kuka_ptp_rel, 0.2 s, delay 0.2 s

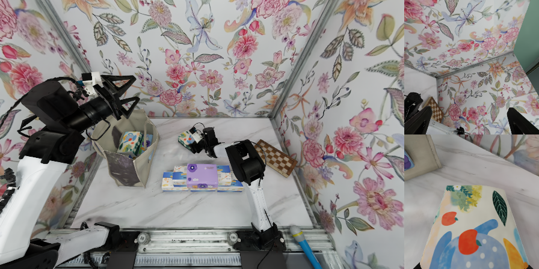R joints 24 133 81 18 -23 -14, 507 -2 32, 53 67 -52, 78 -63 -1, 77. L joints -11 72 91 -17 30 -70, 343 150 522, 76 -65 3, -26 -25 93, 94. Camera -59 -61 793, 64 0 -77, 0 -100 0

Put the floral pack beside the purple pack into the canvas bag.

R: PTP_REL {A1 -0.07, A2 -3.50, A3 0.57, A4 -2.15, A5 -2.34, A6 8.37}
R: GRIP(70.0)
L: GRIP(94.8)
